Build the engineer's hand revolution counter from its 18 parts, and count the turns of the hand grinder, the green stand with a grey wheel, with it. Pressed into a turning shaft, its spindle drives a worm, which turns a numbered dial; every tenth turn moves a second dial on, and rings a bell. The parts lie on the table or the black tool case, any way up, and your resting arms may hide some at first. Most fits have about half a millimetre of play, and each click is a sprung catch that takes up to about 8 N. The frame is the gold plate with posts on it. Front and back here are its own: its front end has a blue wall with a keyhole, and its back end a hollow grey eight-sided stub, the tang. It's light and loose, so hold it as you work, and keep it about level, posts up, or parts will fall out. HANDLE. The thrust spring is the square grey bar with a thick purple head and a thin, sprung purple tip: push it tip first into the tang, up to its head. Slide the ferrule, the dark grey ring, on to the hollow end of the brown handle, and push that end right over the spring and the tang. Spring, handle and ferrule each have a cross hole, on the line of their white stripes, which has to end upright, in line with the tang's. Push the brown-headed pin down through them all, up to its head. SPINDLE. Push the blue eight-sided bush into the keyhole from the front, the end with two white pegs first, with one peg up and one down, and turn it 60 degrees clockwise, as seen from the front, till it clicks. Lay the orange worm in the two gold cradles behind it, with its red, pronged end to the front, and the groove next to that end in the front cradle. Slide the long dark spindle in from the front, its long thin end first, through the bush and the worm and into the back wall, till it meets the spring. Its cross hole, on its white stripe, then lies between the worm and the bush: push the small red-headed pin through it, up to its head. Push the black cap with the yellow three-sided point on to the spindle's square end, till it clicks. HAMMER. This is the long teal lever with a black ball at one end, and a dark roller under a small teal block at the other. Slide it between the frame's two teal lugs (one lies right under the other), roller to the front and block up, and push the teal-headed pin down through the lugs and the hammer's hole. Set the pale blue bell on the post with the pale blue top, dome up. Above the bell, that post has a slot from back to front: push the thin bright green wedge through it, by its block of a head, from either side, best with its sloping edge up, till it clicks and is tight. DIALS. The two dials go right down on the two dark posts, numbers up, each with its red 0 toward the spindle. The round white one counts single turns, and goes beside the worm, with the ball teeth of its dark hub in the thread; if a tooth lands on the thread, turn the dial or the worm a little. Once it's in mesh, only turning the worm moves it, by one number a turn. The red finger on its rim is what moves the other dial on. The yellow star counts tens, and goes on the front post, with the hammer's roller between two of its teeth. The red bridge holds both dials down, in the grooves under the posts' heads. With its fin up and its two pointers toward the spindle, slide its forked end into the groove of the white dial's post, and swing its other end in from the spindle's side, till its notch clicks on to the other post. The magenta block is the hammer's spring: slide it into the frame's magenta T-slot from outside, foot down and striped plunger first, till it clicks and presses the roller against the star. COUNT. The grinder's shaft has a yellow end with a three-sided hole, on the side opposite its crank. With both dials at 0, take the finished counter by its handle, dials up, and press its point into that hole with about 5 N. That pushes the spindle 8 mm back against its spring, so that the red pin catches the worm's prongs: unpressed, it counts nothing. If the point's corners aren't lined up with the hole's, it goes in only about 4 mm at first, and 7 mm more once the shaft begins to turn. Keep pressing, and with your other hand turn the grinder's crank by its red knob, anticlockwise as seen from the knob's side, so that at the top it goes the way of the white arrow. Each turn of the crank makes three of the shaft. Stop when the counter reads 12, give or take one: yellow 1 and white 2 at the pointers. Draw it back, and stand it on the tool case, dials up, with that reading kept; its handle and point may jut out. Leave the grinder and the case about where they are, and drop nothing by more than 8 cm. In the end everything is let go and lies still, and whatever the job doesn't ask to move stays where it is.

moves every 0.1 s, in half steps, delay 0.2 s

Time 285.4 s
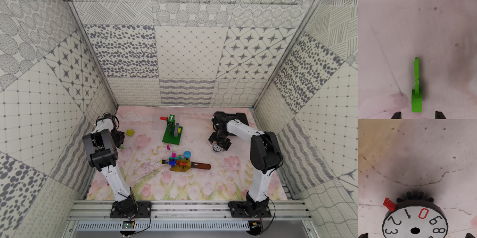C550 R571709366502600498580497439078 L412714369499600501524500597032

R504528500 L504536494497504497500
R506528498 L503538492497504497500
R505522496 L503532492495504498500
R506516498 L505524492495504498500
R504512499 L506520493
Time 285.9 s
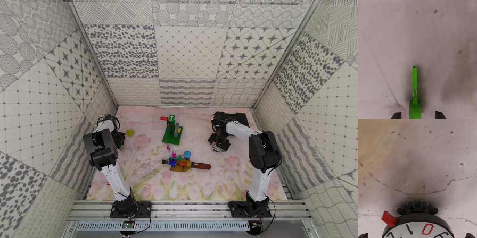C550 R571713367502600498580497439078 L412717369499600501524500597032

R505510496 L504516494
R505510496 L506516493
R505510496 L505516492
R505508496 L505514492
R503506497 L504510494
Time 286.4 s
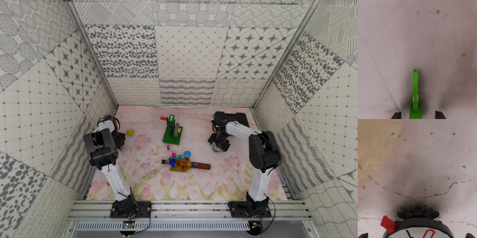C550 R571714367502600499579498439078 L412719369499600500524500597032

L503506497
hold
hold
R500500500500500500460 L502500499502500499469
R500500500500500500460 L502500499502500499469
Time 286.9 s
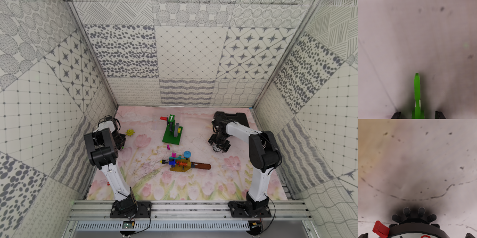C550 R571715366501600498579498439078 L412720368500600499526501597032

R500498500500500500460 L502498499502500499489
R500500500500500500460 L502500499500500500493
R500498500500500500460 L502500499500500500493
R500500500500500500460 L502500499500500500493
hold
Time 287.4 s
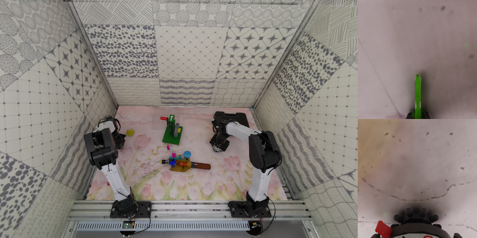C550 R571715366501600498579498439058 L412720368500600499526501597009

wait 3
R496474491497498499490 L511478502509508495492
R493450481495496498490 L521456505516518492493
R456432463497484499490 L551450493537542484493
R422416453502472499490 L574444487559562480493
R390410437505460502490 L591442476572574475492
R379406430505456502490 L592442484579580472492
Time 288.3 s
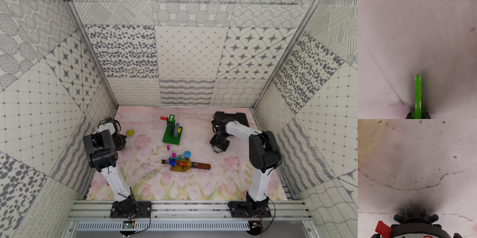C550 R570712363503600494581495442058 L417719364505600504536494593009

R383412429506458504490 L593446490584582472493
R387420428505460502490 L595450485584584472493
R393432427505462502490 L599448479584584472492
R394438429505462502490 L601444479586584472492
R403450436503466503490 L601442474587584471492
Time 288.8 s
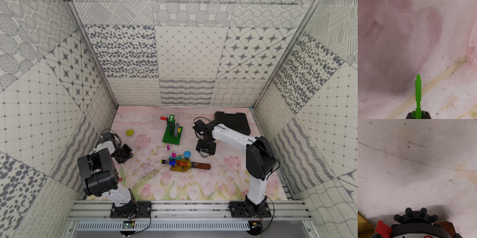C550 R545701349503600496596496471058 L435715351533589531566454560009

R410462442503470501490 L602442470589584468492
R425478449500474500490 L600442466589582468492
R435488454499478498490 L600442460588580467492
R449490462499482498490 L601446455585576465492
R454488470502484499490 L599450450580572463492
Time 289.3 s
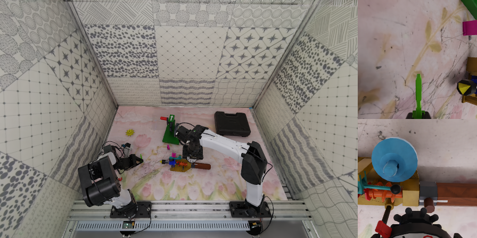C550 R525694337501600499600499495058 L454711341566564538570428500009

R461488476502486499490 L590452455571564467492
R465490481503488501490 L579452461563554468492
R471496485503490501490 L562456472553542471492
R476504488503492501490 L550458481544532475492
R483512494 L541460489538526477492
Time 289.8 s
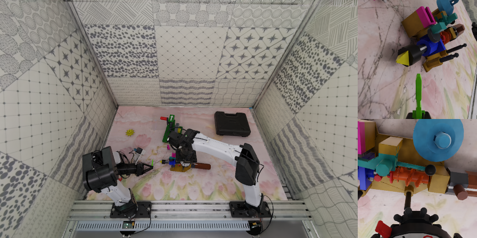C550 R517694332501600499600499504058 L470709331590539521544428447009

R488516496 L535460495535522478492
R490512497 L532466499528518479492
R494508496 L529468498523516481492
R492500497 L520470503515508484492
R494498496 L511472511510502488493
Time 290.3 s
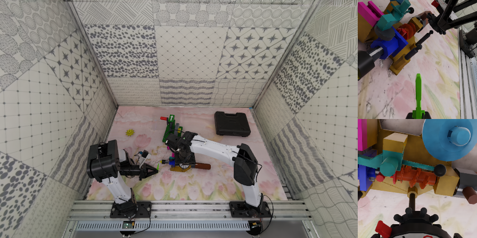C550 R516697331502600499600498506058 L478707325596528507524436427009

R494496496 L504474516507496489493
R496496495 L505476518503494490493
R496496495 L504476516500494489493
R497496497 L504476516500494489493
L501480515499494492493
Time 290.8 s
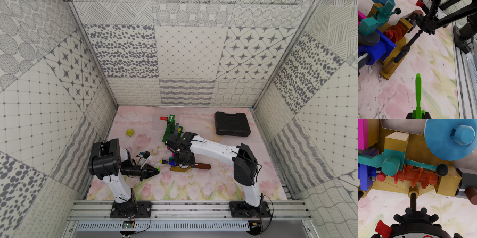C550 R515698331502600499600498507058 L480706324597525504519440423009

L501486508500496494493
R501498504 L501492504
R501498504
hold
hold
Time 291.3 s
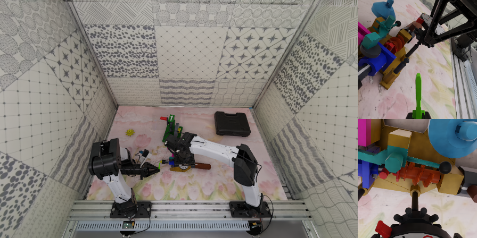C550 R515698330502600499600499507058 L480703326598521507518439423009

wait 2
R499500498500498500490
R497502497500494500490
R497506497500494500490
R497508497
R499508496
R499506496
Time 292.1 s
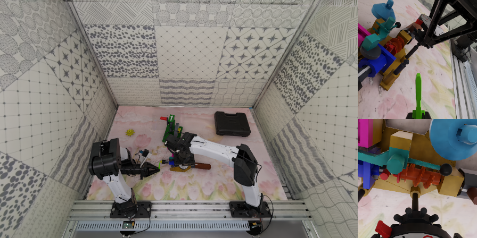C550 R515698330501600500600499509058 L480703326598520507518439423009

R499504498
R499502498
R499502496
R499502496
hold
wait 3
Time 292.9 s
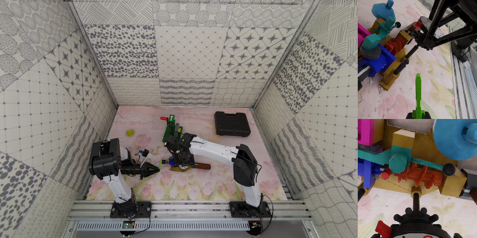C550 R515698330501600500599499510058 L480703326598520507518439423009

R500504500
R500506500
R500508500
R500510500
R500510500
R498510501
R498512501
R498516501
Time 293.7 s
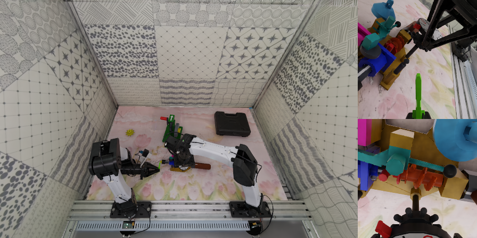C550 R515700330501600500599499510058 L480703326598521507518439423009

R500514500
R498516501
R498518501
R498516501
R500518500
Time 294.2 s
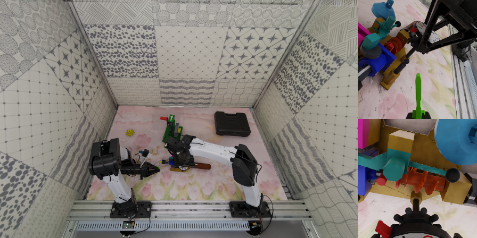C550 R515702330501600500599499510058 L480703326598521507518439423009

R498520501
R500520500
R498520501
R498522501
R500522500
